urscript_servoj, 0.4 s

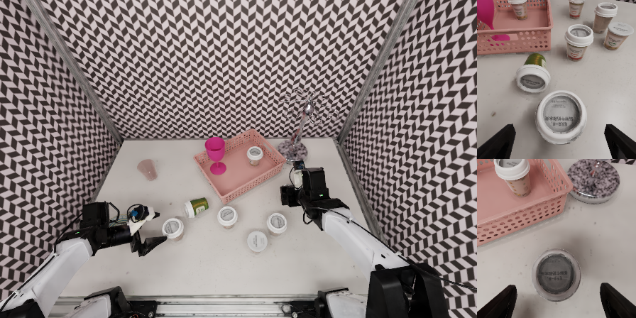R joints 8 77 44 -12 -1 -1, 365 -250 119, 69 11 -71, 16 -99 0, 83. L joints 14 64 29 -33 57 64, 230 216 110, 41 -76 -50, -88 -48 0, 87. Camera -44 -55 793, 64 1 -77, 0 -100 -1
servoj([0.1437, 1.3387, 0.7686, -0.2154, -0.0126, -0.0105]) # right
rq_move(29) # right
servoj([0.2411, 1.1143, 0.5058, -0.5745, 0.9956, 1.1162]) # left
rq_move(19) # left

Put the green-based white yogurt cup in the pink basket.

servoj([0.1457, 1.4056, 0.7317, -0.1114, -0.0144, -0.0118]) # right
rq_move(27) # right
servoj([0.1728, 1.1502, 0.4383, -0.3964, 0.9623, 1.0261]) # left
rq_move(16) # left
